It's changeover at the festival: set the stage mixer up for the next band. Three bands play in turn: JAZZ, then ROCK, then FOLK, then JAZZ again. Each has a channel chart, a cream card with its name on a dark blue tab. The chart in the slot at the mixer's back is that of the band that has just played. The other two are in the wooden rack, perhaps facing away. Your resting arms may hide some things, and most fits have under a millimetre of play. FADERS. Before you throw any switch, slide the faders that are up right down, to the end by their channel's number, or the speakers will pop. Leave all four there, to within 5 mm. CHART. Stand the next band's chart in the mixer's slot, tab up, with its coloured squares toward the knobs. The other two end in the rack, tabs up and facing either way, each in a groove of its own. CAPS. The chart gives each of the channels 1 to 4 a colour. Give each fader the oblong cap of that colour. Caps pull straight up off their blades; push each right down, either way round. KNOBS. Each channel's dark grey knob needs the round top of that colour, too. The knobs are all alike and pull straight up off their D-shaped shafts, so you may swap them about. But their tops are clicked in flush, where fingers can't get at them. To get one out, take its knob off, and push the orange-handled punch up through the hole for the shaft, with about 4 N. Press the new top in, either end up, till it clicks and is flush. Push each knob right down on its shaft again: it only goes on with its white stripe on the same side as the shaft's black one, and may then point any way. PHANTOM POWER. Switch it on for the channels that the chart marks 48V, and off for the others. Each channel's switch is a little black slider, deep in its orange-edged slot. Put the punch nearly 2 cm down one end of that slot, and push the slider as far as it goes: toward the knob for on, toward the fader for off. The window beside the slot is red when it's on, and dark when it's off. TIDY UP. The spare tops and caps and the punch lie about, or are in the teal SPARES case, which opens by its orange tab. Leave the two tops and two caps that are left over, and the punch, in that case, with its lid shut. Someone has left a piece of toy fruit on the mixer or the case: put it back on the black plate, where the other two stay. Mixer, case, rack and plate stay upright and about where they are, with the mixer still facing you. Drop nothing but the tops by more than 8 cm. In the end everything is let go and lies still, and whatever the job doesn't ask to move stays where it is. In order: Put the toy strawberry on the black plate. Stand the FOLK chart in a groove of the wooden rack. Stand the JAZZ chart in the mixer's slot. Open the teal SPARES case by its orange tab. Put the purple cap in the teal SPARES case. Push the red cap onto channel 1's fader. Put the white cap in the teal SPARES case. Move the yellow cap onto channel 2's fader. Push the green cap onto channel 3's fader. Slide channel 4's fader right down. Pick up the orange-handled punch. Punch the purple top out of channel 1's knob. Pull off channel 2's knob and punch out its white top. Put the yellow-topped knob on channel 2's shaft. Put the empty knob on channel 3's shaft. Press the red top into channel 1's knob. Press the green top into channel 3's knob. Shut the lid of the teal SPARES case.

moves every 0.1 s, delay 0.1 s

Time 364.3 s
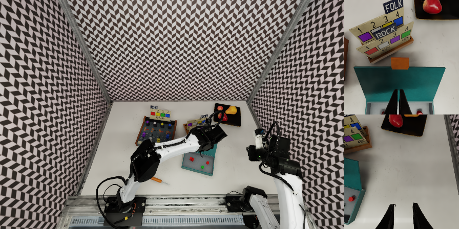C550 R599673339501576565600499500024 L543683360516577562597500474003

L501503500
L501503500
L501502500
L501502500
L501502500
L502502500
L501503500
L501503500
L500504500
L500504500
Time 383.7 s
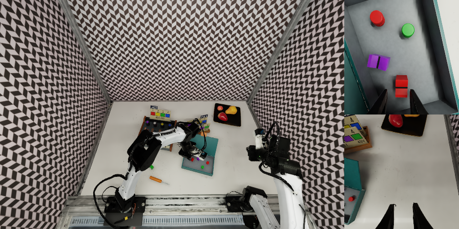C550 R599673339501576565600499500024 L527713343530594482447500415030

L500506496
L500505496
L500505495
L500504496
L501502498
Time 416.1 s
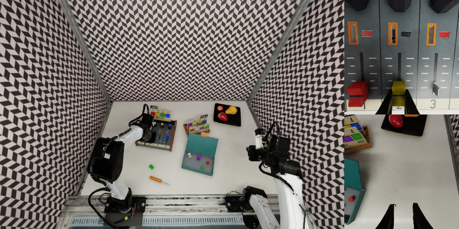C550 R599673339501576565600499500024 L463707371507595532598499483016

L499500499502499501490
L498501498
L499501498
L499501498
L498500498
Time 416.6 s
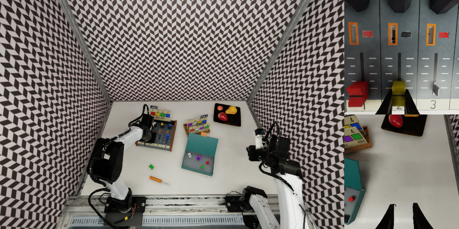C550 R599673339501576565600499500024 L463707371507594533598499483016

L498501498
L499500498
L498500498
L499500498
L498500498
L498500498
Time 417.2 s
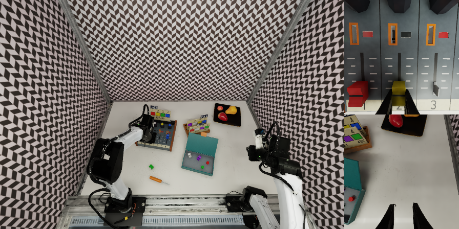C550 R599673339501576565600499500024 L463707371506594534598500483016

L499500498
L499500498
L499500498
L499500498
L499500498
hold
L499500499500500500516
L499500500500500500516
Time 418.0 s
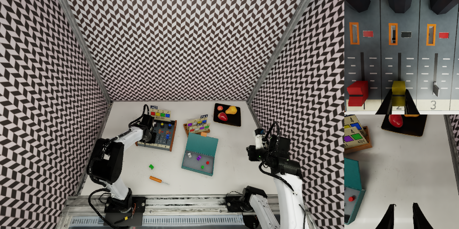C550 R599673339501576565600499500024 L463707371506594534599500483016

L499500500500500500514
L502495507
L504494509504501498500
L504494509504501498500
L504488506504501498500
L503483503503501498500
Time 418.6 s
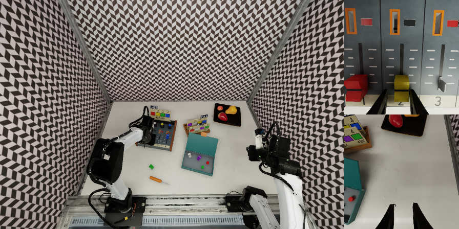C550 R599673339501576565600499500024 L462708369504595531599501483030

L503479488505508497500
L503477474506515496500
L504486450509524493500
L506497434510530491500
L506507425513532491500
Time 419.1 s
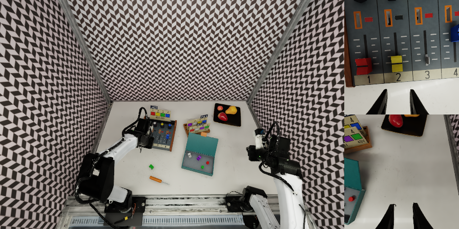C550 R599673339501576565600499500024 L462702355515591538595499468030

L506507428517532491500
L507509439519529491500
L508511447518527491500
L509512462511521494500
L508513471505516496500
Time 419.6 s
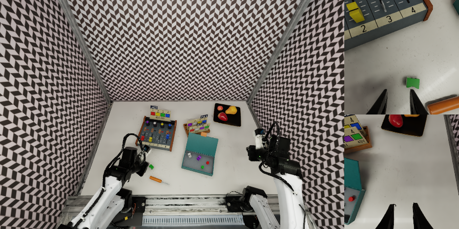C550 R599673339501576565600499500024 L461705331537577553580502441030

L508510483500512498500
L506509489498508499500
L505505493498505499500
L504504495499504498500
L504504495498504498500
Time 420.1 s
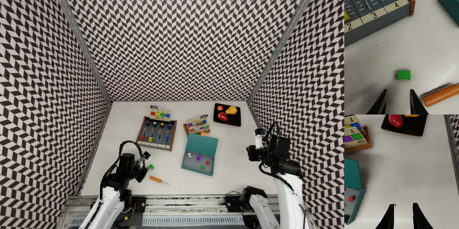C550 R599673339501576565600499500024 L462706328541576551576503435030

L504504495498504498500
L504503497499503499500
L502502498
L501501499
hold
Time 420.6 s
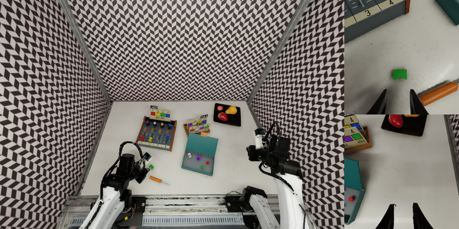C550 R599673339501576565600499500024 L463707326543576549574501433030

hold
hold
L505498510504499499510
L509496519509498498510
L508495520509498498505
L504500517506496499500
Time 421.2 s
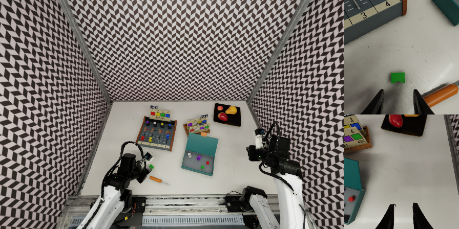C550 R599673339501576565600499500024 L465708327545575549572502431040

L502503512503495499500
L502509507500495500500
L501509506499496501500
L501506507500495501500
L500504507500496500500
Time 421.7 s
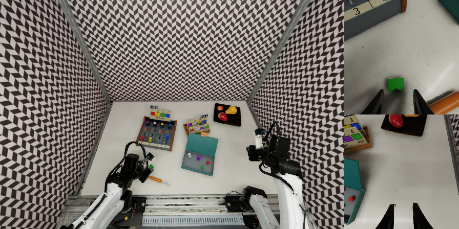C550 R599673339501576565600499500024 L467713328544577547573500432040

L500502507501496500500
L500502509502496500500
L502503510503496500500
L502502510503497500500
L501499510504497499500
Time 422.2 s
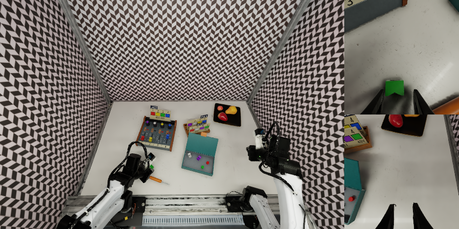C550 R599673339501576565600499500024 L467716328543578546574499432040

L500496510504496499500
L499496508504497499500
L499496507503497500500
L499496506503497500500
L499497505502497500500
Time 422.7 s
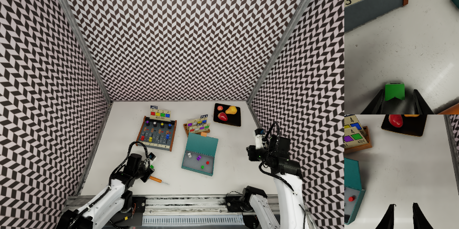C550 R599673339501576565600499500024 L468716330543577547575500433040

L499498504
L500499502
hold
hold
hold
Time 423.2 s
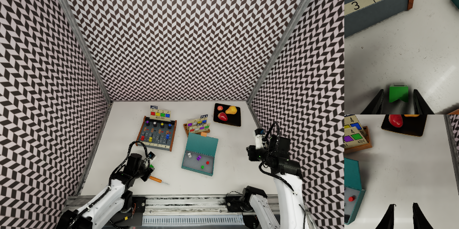C550 R599673339501576565600499500024 L467715331542576549576501435040

hold
L500500500500501500460
L500500500500501500460
L500500500500501500478
L500500499500501500478
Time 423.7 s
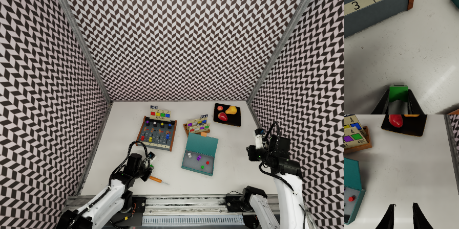C550 R599673339501576565600499500024 L467715331542576549576501435023

L501500499500501500478
L499498495498503502490
L497497490496504505490
L489488497498510517490
L482480505501516528490
L476477516501524540490
L472484518497530549490
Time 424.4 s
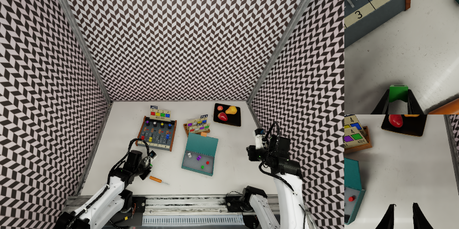C550 R599673339501576565600499500024 L465710332535581547568512428023

L470492517492535553490
L468494517489538554490
L469494519487540552490
L471495520484541550490
L474501517481538546490
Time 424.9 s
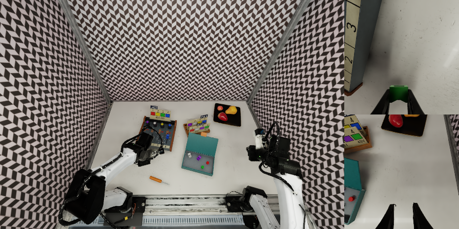C550 R599673339501576565600499500024 L458707345493596528511528405023

L476505514480534542490
L479512509482528535490
L481516505485523528490
L484513500489515519490
L488509499494509512490
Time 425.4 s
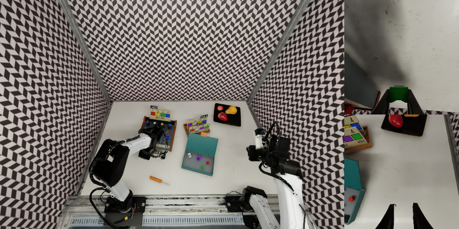C550 R599673339501576565600499500024 L454713350467593517473508404023

L493502500497505507490
L495500499498503506490
L494500496497502505490
L494500496497501505490
L494500496497501505490
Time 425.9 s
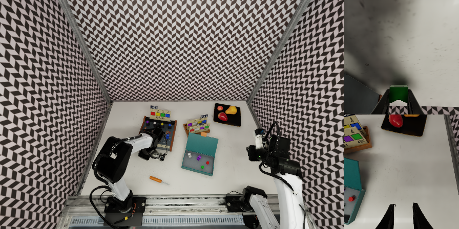C550 R599673339501576565600499500024 L453715351463591518467505406023

L494500495497501505490
L495500495497500504490
L496500495497500503490
L497500495497500502490
L498500496
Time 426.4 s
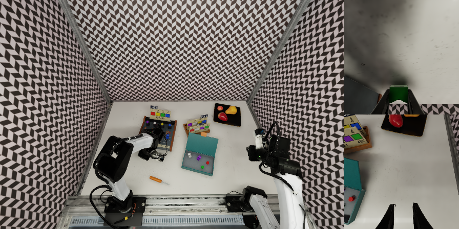C550 R599673339501576565600499500024 L452715351460590517466503406023

L499500497
hold
hold
hold
L502499501
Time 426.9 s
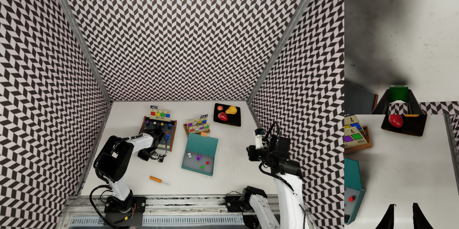C550 R599673339501576565600499500024 L452715350459590515466500406023

L502499501
L501499502
L502499502
L502499501
L501499501
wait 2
L501499501501500499516
L501500501501500499516
L500500501501500500514
hold
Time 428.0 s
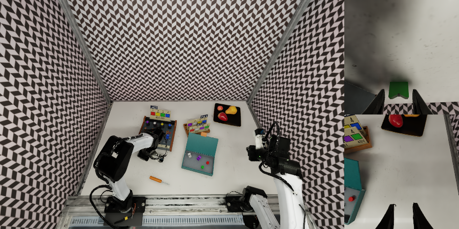C550 R599673339501576565600499500024 L452715350459590515466500406038

hold
hold
L502495500501498499500
L504491499502496499500
L505485497505487495500
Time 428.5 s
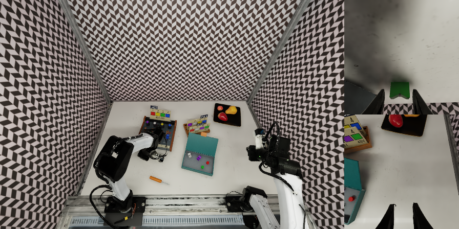C550 R599673339501576565600499500024 L452715350460590515467501406038

L507480495509478491500
L503482494512466484500
L501487493513458479500
L499493492513452474500
L496498491512449472500
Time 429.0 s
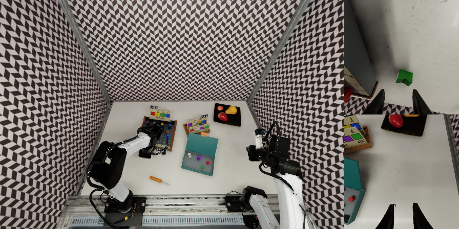C550 R599673339501576565600499500024 L454708350472594518505521402038

L498501491511448471500
L501501494512448470500
L503500497512449469500
L502499499512449468500
L502498501511455469500
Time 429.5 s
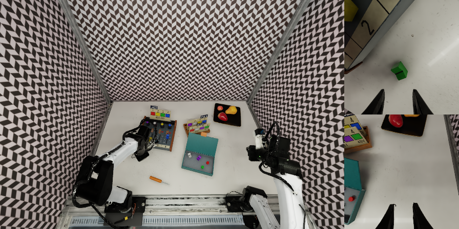C550 R599673339501576565600499500024 L451707346490597521562522425038

L503498503510461470500
L505498504508470476500
L506498505506476480500
L506499505504485487500
L504500505503490491500
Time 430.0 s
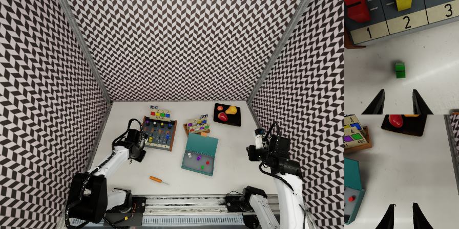C550 R599673339501576565600499500024 L451706345508595531592504462038

L503501504502494495500
L501501504502496496500
L500501503501497497500
L500502503501498498500
L500501502
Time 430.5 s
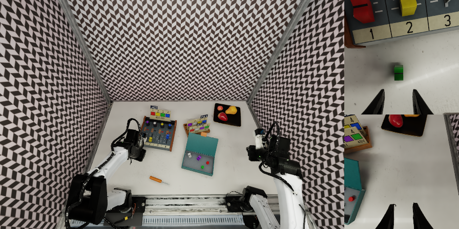C550 R599673339501576565600499500024 L451706346510594532594501466038

hold
hold
hold
hold
hold
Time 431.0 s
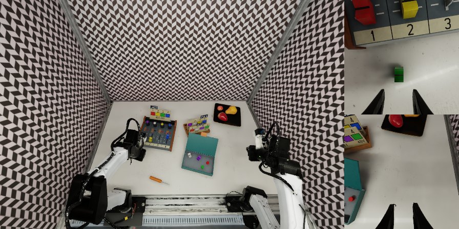C550 R599673339501576565600499500024 L451706346511594533594501466038

hold
L501505503501500500496
L501510507
L502515507
L502516507
L502515505
L502511506
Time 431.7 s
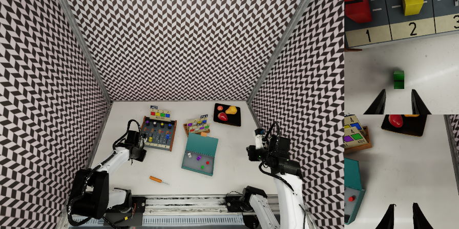C550 R599673339501576565600499500024 L452711347511594533594501467035

L502510505500500500500
L502508504
L502508504
L502509503
L502510503
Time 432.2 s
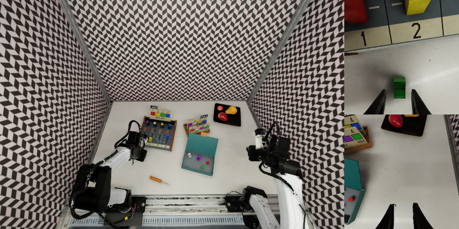C550 R599673339501576565600499500024 L452714349511594533594500467035

L502507502
L502504501
L501502501
L501502500
L501503500
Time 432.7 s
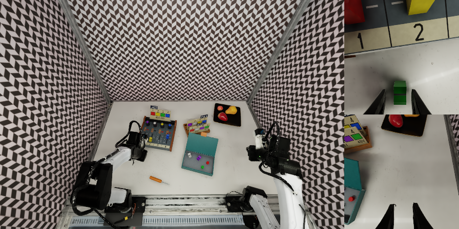C550 R599673339501576565600499500024 L452715349511594533594500467035

L501503499
L501503499
hold
hold
hold
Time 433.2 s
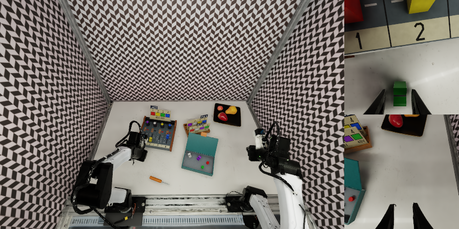C550 R599673339501576565600499500024 L452716349511594533594500467035

hold
L500500500500500501466
L500500500500500501466
L500500500500500501486
L500500500500500500486
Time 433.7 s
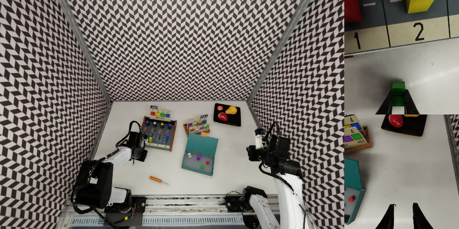C550 R599673339501576565600499500024 L452716349511594533594500467016

L500500500500500500485
L499496496498500501490
L498493493496500501490
L500480494496498501490
L503467496496497500490
L514455511497494500490
L523450522497491500490
L536459533494491501490
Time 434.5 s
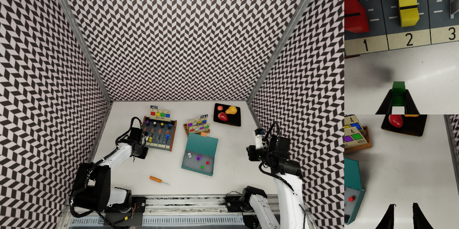C550 R599673339501576565600499500024 L457704353511594531595499469016

L542472537491491503490
L541489534488490504490
L537499530488489505490
L524507519490489504490
L514512511493491504490
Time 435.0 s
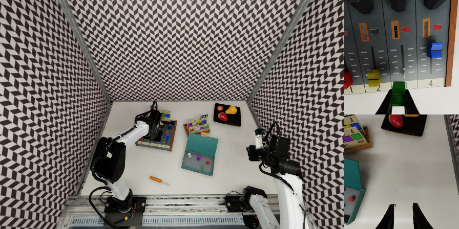C550 R599673339501576565600499500024 L475699368507597523597498476016

L503511502495493503490
L499507501498496502490
L498500502
L498498503
L498498503
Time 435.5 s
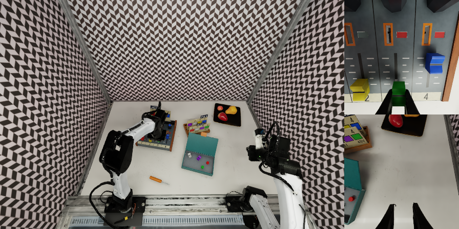C550 R599673339501576565600499500024 L477704369504598518598499482016

L498498502
L498498503
L498498502
L498498502
L499498502
L499498502
hold
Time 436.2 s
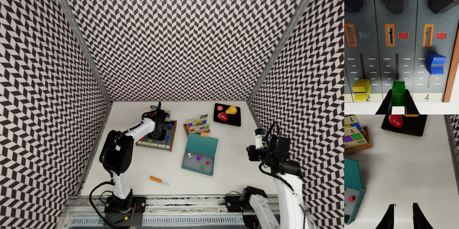C550 R599673339501576565600499500024 L477703370504598518598500482016

hold
hold
hold
hold
hold
